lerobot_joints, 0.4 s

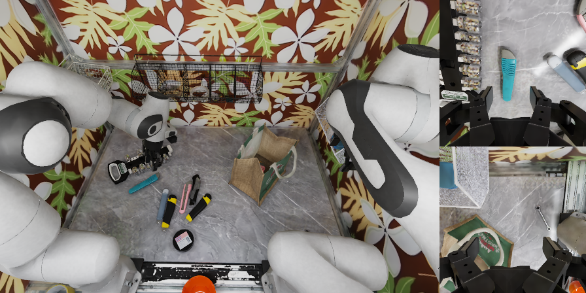R joints -7 -53 -10 -150 -9 99 33, 270 -411 381, 4 -2 -100, -100 0 -4, 85. L joints -4 4 -11 -139 15 126 -21, 406 239 124, -23 26 -94, -76 -65 0, 50. Camera -114 -61 887, 63 0 -77, 2 -100 1
{"right_j1.pos": -6.9, "right_j2.pos": -53.4, "right_j3.pos": -10.5, "right_j4.pos": -149.8, "right_j5.pos": -8.8, "right_j6.pos": 99.3, "right_j7.pos": 32.8, "right_grip.pos": 100, "left_j1.pos": -3.7, "left_j2.pos": 4.3, "left_j3.pos": -10.6, "left_j4.pos": -139.4, "left_j5.pos": 14.7, "left_j6.pos": 125.9, "left_j7.pos": -20.7, "left_grip.pos": 58}

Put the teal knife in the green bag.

{"right_j1.pos": -6.9, "right_j2.pos": -53.4, "right_j3.pos": -10.5, "right_j4.pos": -149.8, "right_j5.pos": -8.8, "right_j6.pos": 99.3, "right_j7.pos": 32.8, "right_grip.pos": 100, "left_j1.pos": -3.4, "left_j2.pos": 6.5, "left_j3.pos": -10.0, "left_j4.pos": -140.0, "left_j5.pos": 16.1, "left_j6.pos": 128.7, "left_j7.pos": -21.3, "left_grip.pos": 58}
